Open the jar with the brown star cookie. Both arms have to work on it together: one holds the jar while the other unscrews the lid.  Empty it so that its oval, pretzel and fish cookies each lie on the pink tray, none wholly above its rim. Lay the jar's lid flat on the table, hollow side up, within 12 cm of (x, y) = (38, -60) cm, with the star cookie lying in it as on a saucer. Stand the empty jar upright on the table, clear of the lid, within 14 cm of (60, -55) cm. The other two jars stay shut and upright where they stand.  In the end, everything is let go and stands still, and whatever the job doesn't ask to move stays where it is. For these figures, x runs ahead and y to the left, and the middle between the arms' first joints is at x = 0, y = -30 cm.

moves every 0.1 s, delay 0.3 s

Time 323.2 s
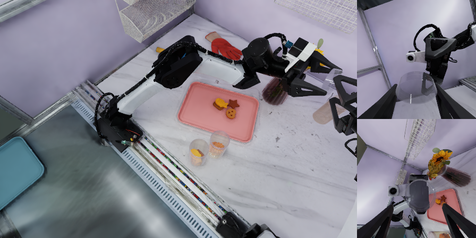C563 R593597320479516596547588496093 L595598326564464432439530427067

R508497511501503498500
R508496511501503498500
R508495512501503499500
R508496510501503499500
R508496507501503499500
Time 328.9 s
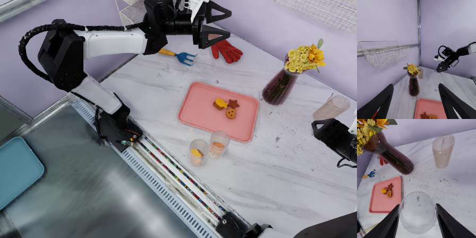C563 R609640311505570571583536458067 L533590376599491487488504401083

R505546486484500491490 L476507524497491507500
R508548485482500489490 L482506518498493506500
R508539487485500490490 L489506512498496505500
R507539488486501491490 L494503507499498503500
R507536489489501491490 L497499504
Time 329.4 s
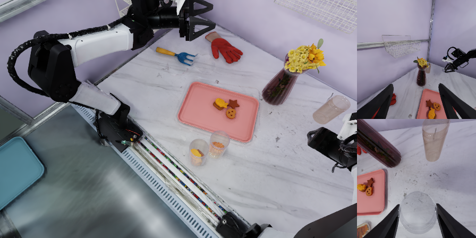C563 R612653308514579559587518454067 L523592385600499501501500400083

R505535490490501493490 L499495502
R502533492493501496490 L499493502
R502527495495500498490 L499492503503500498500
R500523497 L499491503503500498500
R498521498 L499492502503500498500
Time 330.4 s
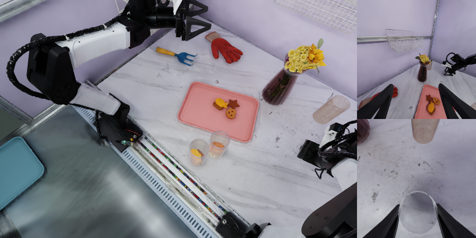C563 R616670304526584547588499453067 L522594386600503503503498400083

R493517496498501502490
R493515496
R494512497498501503490
R493511497498501503490
R493510496498501503520
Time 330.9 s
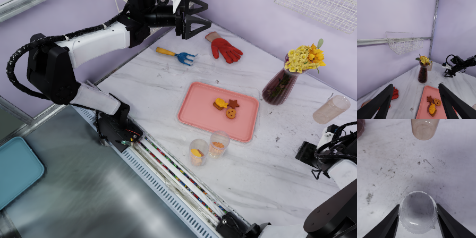C563 R616673304527584547588498453067 L522593386600502503503499400083

R493509496498500503520
R492509496498501504515
R492510496498501504500
R492509496498501504500
R494508496499500503500
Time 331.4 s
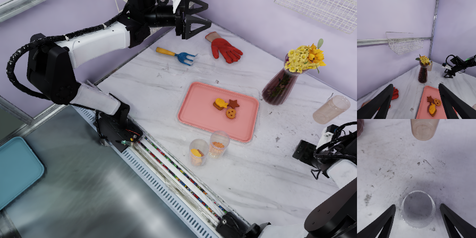C563 R617674304527584547588498453085 L522593386600501503503500400083

R496504497
R498502498
hold
hold
hold
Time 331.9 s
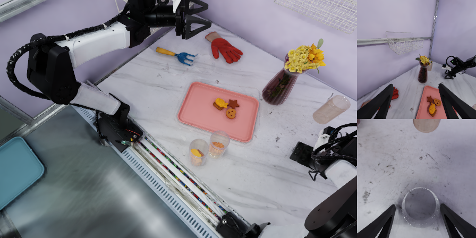C563 R615676303525585546588499453085 L522593386600502503503499400083

R499494501
R499489501
R499475501
R502460503
R501447509502498498500
R498443513502495497500
R485456518499489498500
R472471522496483499500
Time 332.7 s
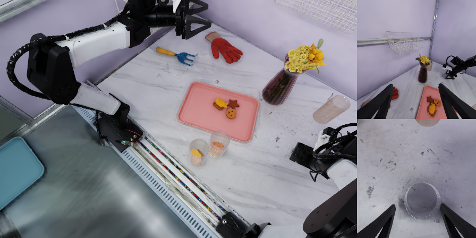C563 R614671303523587544588500453085 L522593386600502503503499400083

R464482525495479499500
R464484526494477497500
R476485520497482497500
R478486522497482496500
R476488523496480496500
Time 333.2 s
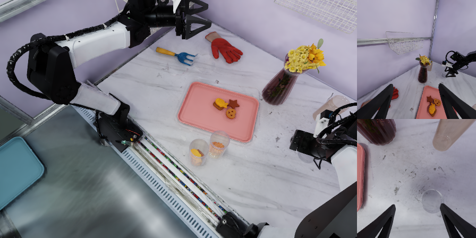C563 R604662311515588545595499470085 L522593386600502503503499400083

R480491520496483497500
R477491523496481497473
R475491523495480497473
R481491519496484497485
R476491522496481497500
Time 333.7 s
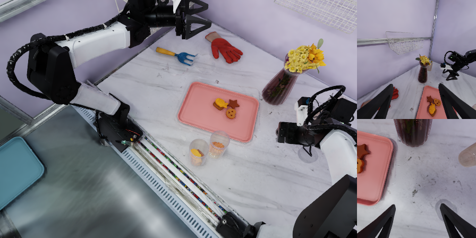C563 R594659319507590543600496492073 L522593386600502503503499400083

R474492522495480497500
R480492519496483497500
R476492521496481497500
R474492521495480497500
R480492518496483497500
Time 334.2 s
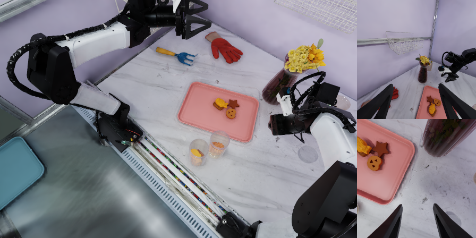C563 R583657328499592539599495515059 L522593386600502503503499400083

R475493520496481497500
R473495519494480498500
R479495517495483498500
R475498519495481498500
R472501517494479498500
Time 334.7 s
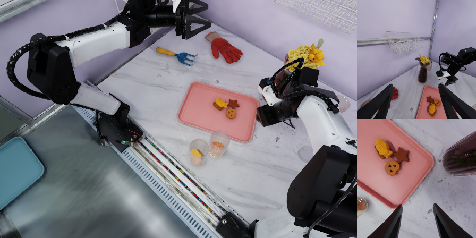C563 R574656336493594534593494536059 L522593386600502503503499400083

R478500515495483498500
R474503517495481498500
R472505517494479498500
R479503515496482498500
R475505516495481498500
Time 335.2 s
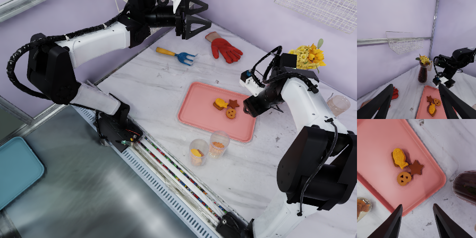C563 R564657344488596526583496556059 L522593386600502503503499400083

R476505512494481498500
R478503515495482499500
R479505511495483499500
R482504505494485499500
R484503504495487499500
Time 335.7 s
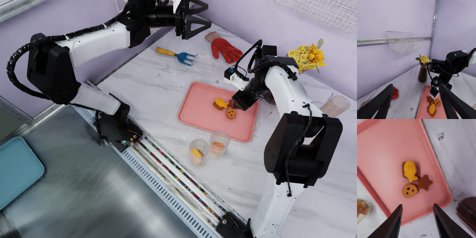C563 R554660353485597519569496572059 L522593386600502503503499400083

R486502503496489499500
R488501501496490499500
R491501499496492500500
R493501500496492500500
R492502500496493500500
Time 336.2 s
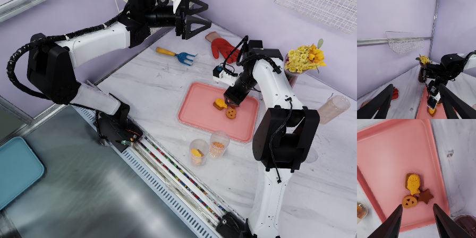C563 R548662357483598514559498581059 L522593386600502503503499400083

R491502501497492500500
R490502499497493500500
R492501497497494500500
R495500496497496500500
R497499496498496500500
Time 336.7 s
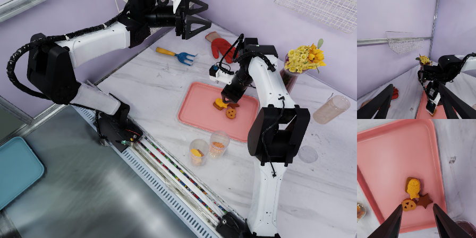C563 R546663359483598512554499584059 L522593386600502503503499400083

R498500496498497500500
R498500497499497500500
R498500497499497500500
R498500498
R498500498
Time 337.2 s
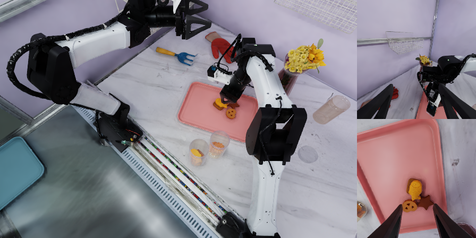C563 R546663359483598510552500585059 L522593386600502503503499400083

hold
hold
hold
hold
hold
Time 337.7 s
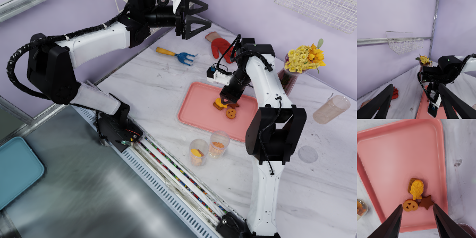C563 R545662358483598509550501586059 L522593386600502503503499400083

R498509503500503500500
R496517504500505500500
R495521504499506500500
R495524503499507500500
R497520504500507500500
R499518504500507500500
R500514505501506499500
R501511504501505499500
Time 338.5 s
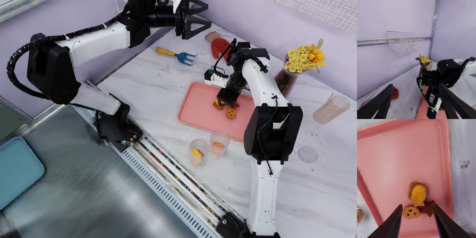C563 R543668358483598508553502585059 L522593386600502503503499400083

R500512502500505499500
R500513501500505499500
R501512501500505499500
R501511500499505499500
R502508501500504499500
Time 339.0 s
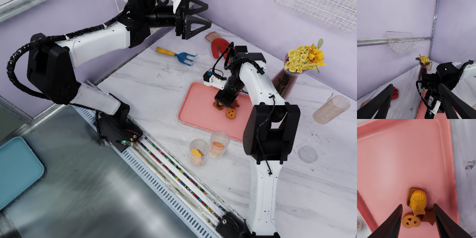C563 R542672359483598510556502583059 L522593386600502503503499400083

R502507501500504499500
R502507500499503499500
R502506499499503499500
R502506499
R502505499499502499495
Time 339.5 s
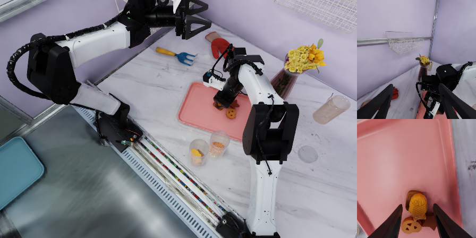C563 R542673360483598510558502581059 L522593386600502503503499400083

R502504498499502499495
R502503498499501499492
R501502499500501499492
R501500500500500499492
R501499500500500499492
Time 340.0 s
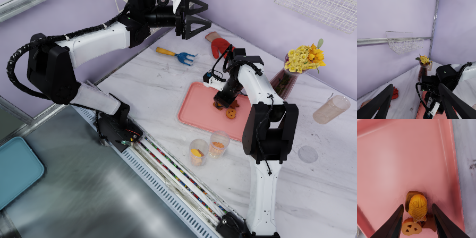C563 R542674359483598510559502580052 L522593386600502503503499400083

R500498501501500499492
R500498501501500500492
R500498501501500500492
R501498501501500500492
R501498501501500500492
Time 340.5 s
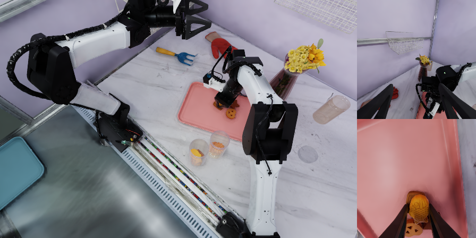C563 R542675359484598510560502580037 L522593386600502503503499400083

R501498501501500500492
R501498501501500500495
R501498500500500500506
hold
R501498501
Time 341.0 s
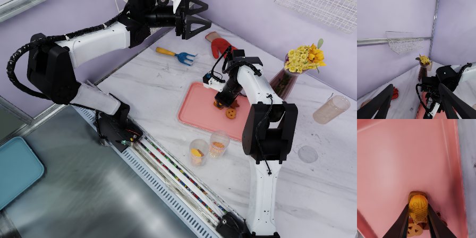C563 R542675359484598510560502580033 L522593386600502503503499400083

R500498501
hold
R500498501
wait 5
R500502499
R500502498
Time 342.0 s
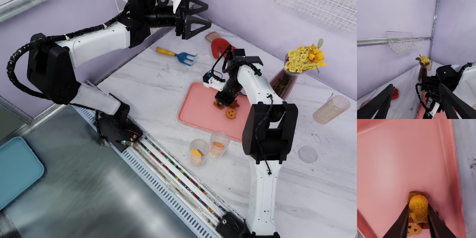C563 R542674360484598511560501580033 L522593386600502503503499400083

R500502499
R500497499
R500492499
R499481499
R499472499
R493472491
R487476482
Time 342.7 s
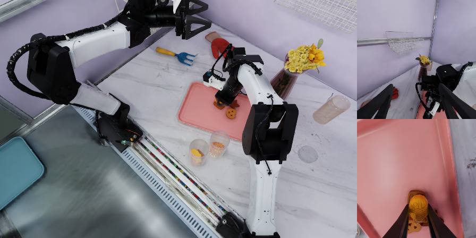C563 R542672360484598511560501580033 L522593386600502503503499400083

R476486469
R468483465
R472479476504500500500
R478483488507501500500
R484493493508502500500
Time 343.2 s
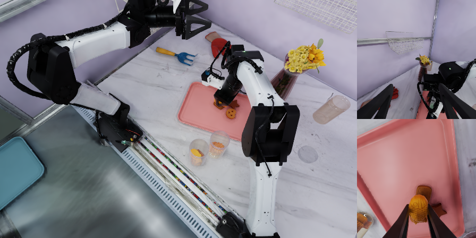C563 R537668352485599504559506580033 L522593386600502503503499400083

R491507494506502500500
R495511498505502500500
R496506505506501500500
R497503508507501501500
R497503506506501501500
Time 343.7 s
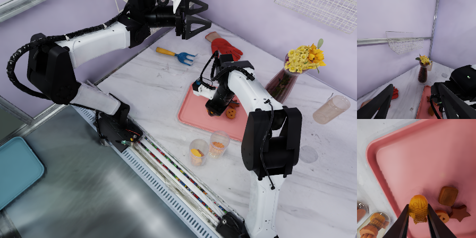C563 R531671345485599504559505581033 L522593386600502503503499400083

R497504502504501501500
R497503502503501500500
R497503502503500500500
R498504501
R498507499
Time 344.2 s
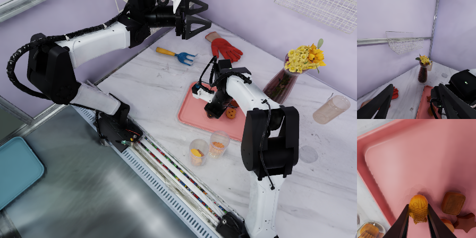C563 R531674346485599508560503580033 L522593386600502503503499400083

R498507498
R498505499
R498503499
R498502498
R498502498
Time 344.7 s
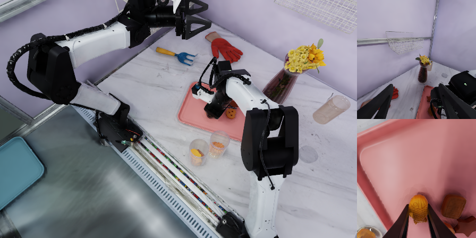C563 R531676347485598509560501580033 L522593386600502503503499400083

R498503498500500500516
R498501498500500500516
R498500499501500500510
hold
R500498500
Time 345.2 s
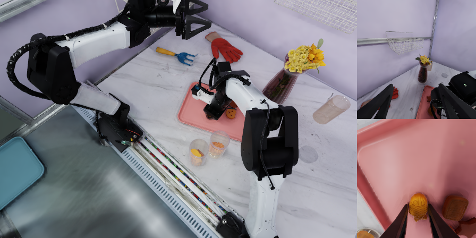C563 R531677347485598509559501580048 L522593386600502503503499400083

R500498500
R500497500
R500498500
R500498500
R500498500
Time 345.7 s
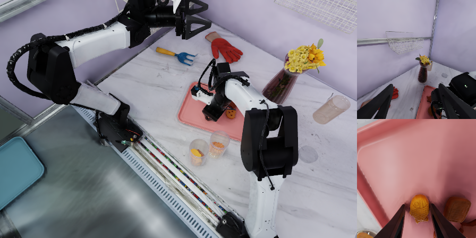C563 R530677347485598510559501580048 L522593386600502503503499400083

R500498500
R500498500
R500498500
R500498500
R500498500
R500498500
R500498500
R500498500
R500498500
R500493500
R500488500
R500475501
R500462502
R502455506502503501500
R504454506502505501500
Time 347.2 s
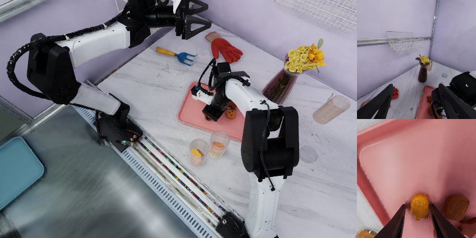C563 R531675346485598509560502580048 L522593386600502503503499400083

R511467506501511501500
R517480505499517501500
R524491507498522501500
R529495511499526500500
R531496515501528500500
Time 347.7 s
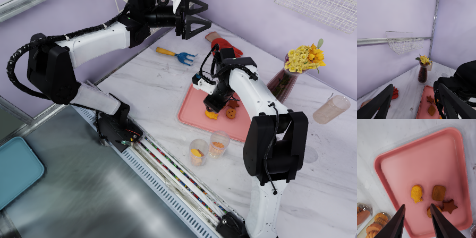C563 R531661348485598513565500576048 L522593386600502503503499400083

R530499516502529500500
R530501517502529500506
R530501519503529500506
R530503521503529500500
R530507521503529500500
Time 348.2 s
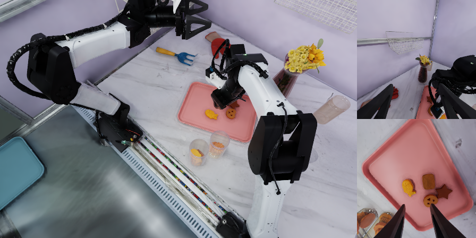C563 R540659350490598515585501552051 L522593386600502503503499400083

R528514520503528500500
R526520518502526500500
R522523516501522500500
R520525514499519500500
R518525512499516500500
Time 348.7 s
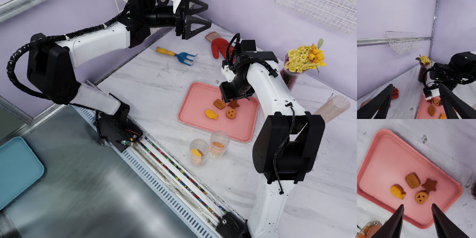C563 R548657355496597523598499522053 L522593386600502503503499400083

R517524511499514500500
R517520512500513500500
R516518512500511500500
R516519511500511500500
R516519512500511499500
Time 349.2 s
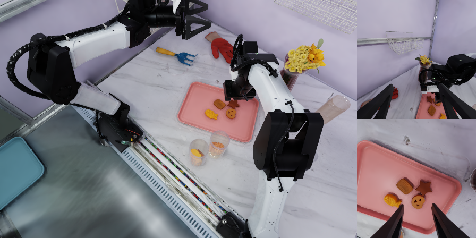C563 R551660357499597523600500504053 L522593386600502503503499400083

R514517512501508499500
R512515511501506499500
R511514510501504499500
R510515509500503499500
R510515508
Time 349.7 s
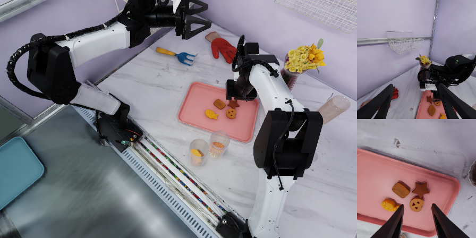C563 R553662358501597523600500495053 L522593386600502503503499400083

R510515507
R508513507
R505507505
R502500505
R500496503
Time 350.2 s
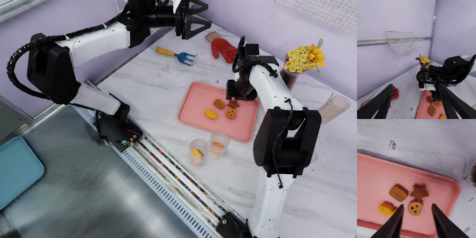C563 R555666359502598522600500492053 L522593386600502503503499400083

R499497502
hold
hold
hold
hold
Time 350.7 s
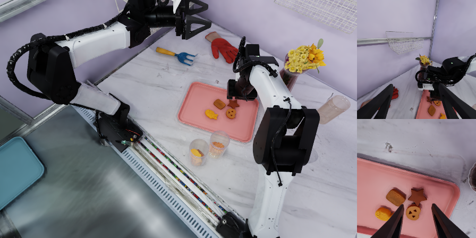C563 R556666360502597523600500492053 L522593386600502503503499400083

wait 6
R500504500
R500509502
R500513503
R500516504
R500517504
R500517504
R500515504
R500516503
R500517502
R500514501
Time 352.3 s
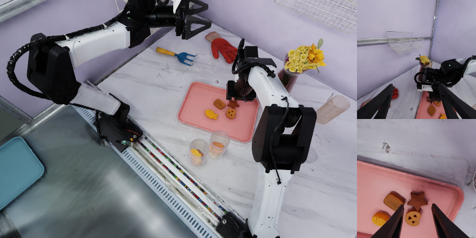C563 R556669362502597524600500492053 L522593386600502503503499400083

R500512500
R500511499
R499510498
R499510498
R499510497
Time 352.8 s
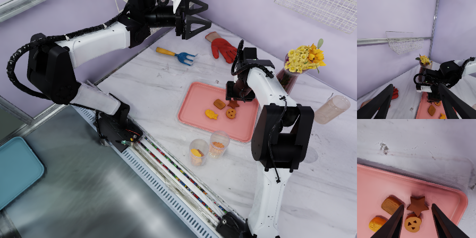C563 R556671363502597524600500492053 L522593386600502503503499400083

R500509497
R500506498
R500502500
hold
hold
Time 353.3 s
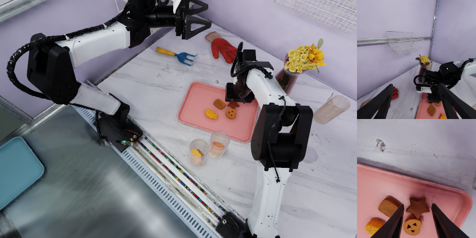C563 R556674362502597523600499492053 L522593386600502503503499400083

R500502501
R500505502
R500507502
R500509502
R500509502
R500507501
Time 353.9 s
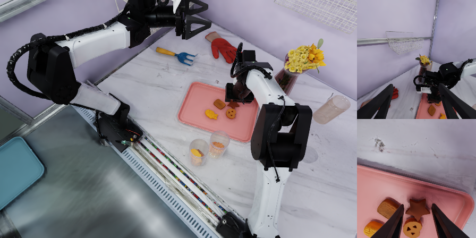C563 R556674363502597523600500492053 L522593386600502503503499400083

R500505501
R500503500
hold
R500501500500501500495
R500501499500501500495
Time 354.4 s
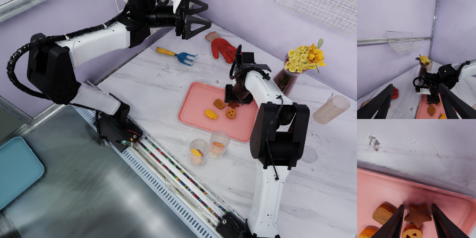C563 R556677363502597523600500492054 L522593386600502503503499400083

R500501499500501500492
R500501499499501500492
R500500499499501500492
R500500499499500500492
R500500499499500500492
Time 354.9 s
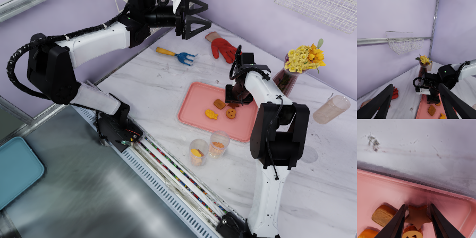C563 R556677363502597524600500492044 L522593386600502503503499400083

R500500499499500500492
R500500499499500500492
R500500499499500500492
R500500499499500500492
R500500500500500500495
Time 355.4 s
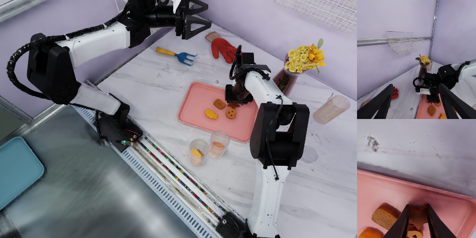C563 R556677363503597524600500491031 L522593386600502503503499400083

R500500500500500500495
R500500500500500500506
hold
hold
hold
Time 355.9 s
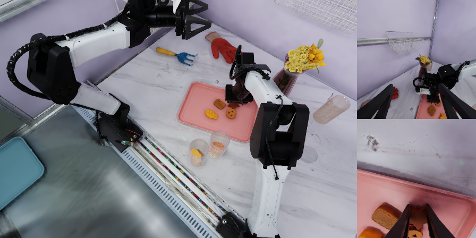C563 R556677363503597523600499491031 L522593386600502503503499400083

R500495500
R500489500
R500474501
R500460503
R502450500
R503448493
R506454477503501500500
R510454467505501499500
R512454468508501499500
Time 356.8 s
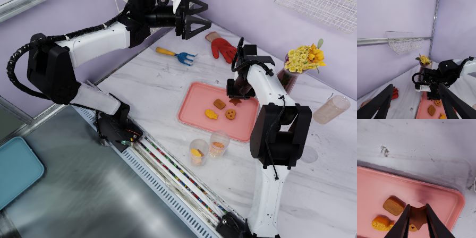C563 R556668363502598521600499491031 L522593386600502503503499400083

R516455473511502498500
R518463475513501498500
R518470469511501498500
R521473468511500498500
R524472472513500498500
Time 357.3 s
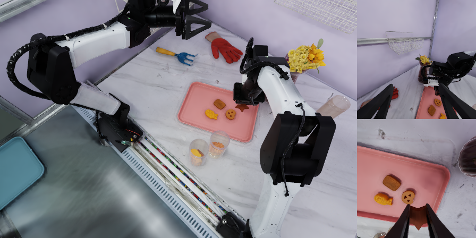C563 R560659348503598520599499488031 L522593386600502503503499400083

R525474473514499498500
R527478475513499498500
R527481476513498498500
R527483477513498498500
R528485477513498498500
